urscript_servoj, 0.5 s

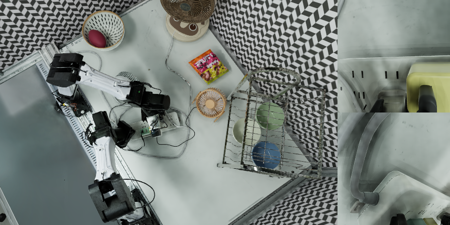R joints 78 106 66 -45 29 -38, 146 8 43, 48 -4 -88, 80 44 42, 0. L joints -44 109 69 -27 13 66, 276 -17 55, 10 -44 -89, -91 32 -26, 21. Camera 214 -183 1089, 11 17 -98, 84 -54 0
servoj([1.3690, 1.8437, 1.1481, -0.7913, 0.5089, -0.6605]) # right
rq_move(255) # right
servoj([-0.7687, 1.8974, 1.1958, -0.4739, 0.2317, 1.1482]) # left
rq_move(196) # left

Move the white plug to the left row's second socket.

servoj([1.3671, 1.8650, 1.1298, -0.8175, 0.4721, -0.6601]) # right
servoj([-0.7495, 1.9787, 1.4281, -0.7526, 0.3144, 1.1470]) # left
rq_move(226) # left
